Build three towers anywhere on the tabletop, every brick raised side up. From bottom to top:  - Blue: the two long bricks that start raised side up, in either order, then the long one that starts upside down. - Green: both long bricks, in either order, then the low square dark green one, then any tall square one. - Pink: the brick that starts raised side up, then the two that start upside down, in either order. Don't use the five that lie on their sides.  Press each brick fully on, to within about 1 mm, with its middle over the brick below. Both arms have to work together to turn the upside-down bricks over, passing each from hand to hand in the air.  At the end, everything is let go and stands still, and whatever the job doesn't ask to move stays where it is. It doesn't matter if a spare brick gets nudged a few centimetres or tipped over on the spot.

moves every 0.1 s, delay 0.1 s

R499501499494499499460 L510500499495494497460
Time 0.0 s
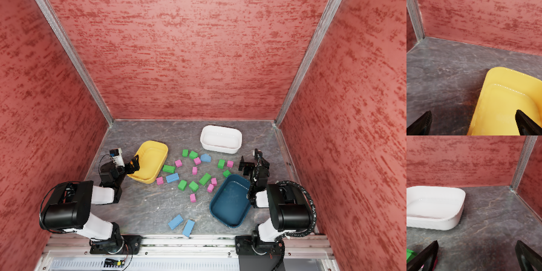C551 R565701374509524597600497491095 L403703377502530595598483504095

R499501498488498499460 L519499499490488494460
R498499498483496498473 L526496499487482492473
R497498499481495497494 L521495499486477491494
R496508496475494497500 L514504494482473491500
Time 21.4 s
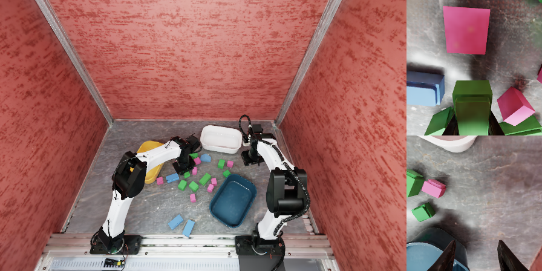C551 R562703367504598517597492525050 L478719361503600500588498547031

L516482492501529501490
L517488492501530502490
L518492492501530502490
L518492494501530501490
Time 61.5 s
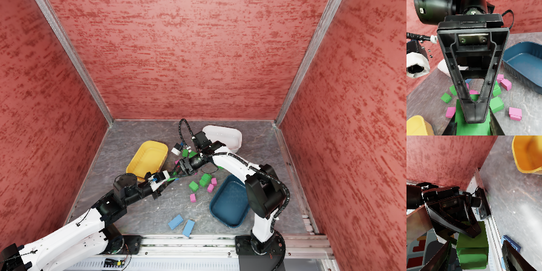C551 R469676334416535460516588544061 L469676336576528558550531419031

R499496500502500503500
R500497499501499503500
R500498498
R500499498
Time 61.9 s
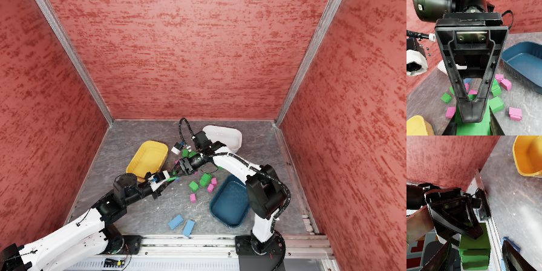C551 R468676334415535461515588546061 L469676336576528558550531419031

R500499498
R500499498
R500498498
R500499498
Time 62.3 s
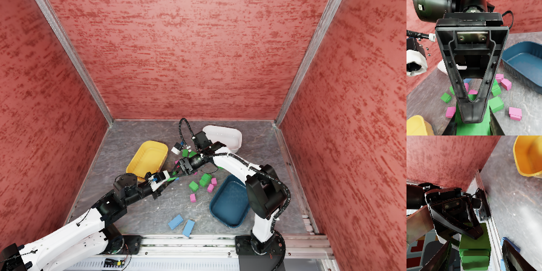C551 R468676334415534461514588546061 L469676336576529558550531419031

hold
hold
hold
hold
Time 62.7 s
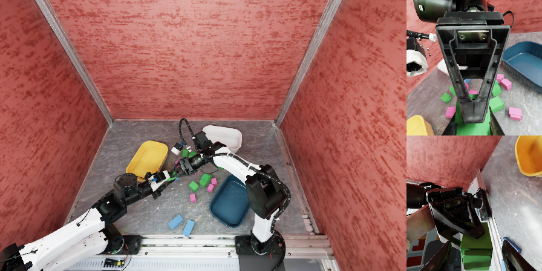C551 R468676334415533460513588545061 L469676336576529558550531419031

R500500500501500500460
R500500500501500500460
R500500500501500500460
R500500500501500500469
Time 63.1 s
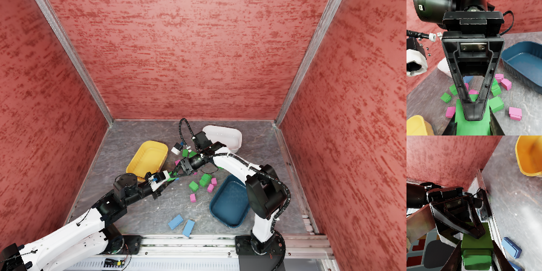C551 R468676334415533460513588545031 L469676336576529558550531419031

R500500500501500500470
R500500500501500500470
L500500500500500500521
L500500500500500500521
L500500500500500500519
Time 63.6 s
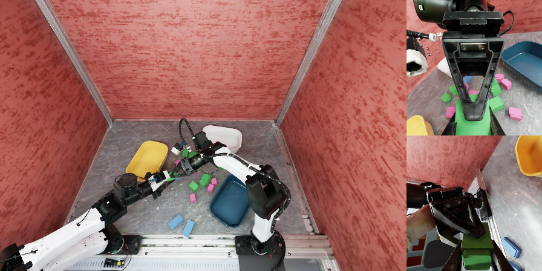C551 R468675334415533460513588545031 L469676336576529558550531419041

hold
R500502502
R500502501
R511499507501501497490 L489506493499500501500
R522497512502501494490 L477511487497499502500
